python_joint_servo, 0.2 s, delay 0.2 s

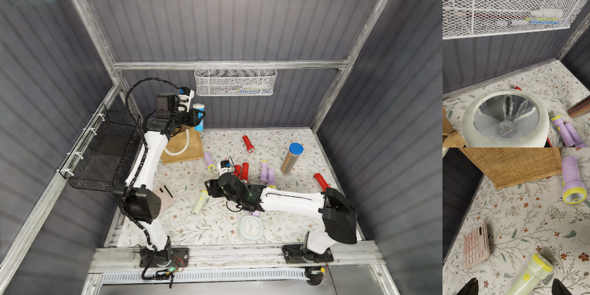R joints 62 94 63 -3 15 48, 258 95 179, 60 59 -55, 31 -80 -52, 57. L joints -9 104 113 -36 29 -4, 494 144 376, 69 -60 -40, -53 -80 29, 40. Camera -120 57 903, 62 -1 -78, -2 -100 -1
right.servo_j([1.076, 1.643, 1.094, -0.046, 0.270, 0.833])
right.gripper.move(0.057)
left.servo_j([-0.158, 1.813, 1.971, -0.634, 0.508, -0.073])
left.gripper.move(0.040)

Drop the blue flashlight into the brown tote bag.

right.servo_j([1.143, 1.835, 1.390, -0.458, 0.322, 1.118])
right.gripper.move(0.058)
left.servo_j([-0.096, 1.927, 2.173, -0.799, 0.293, -0.035])
left.gripper.move(0.000)
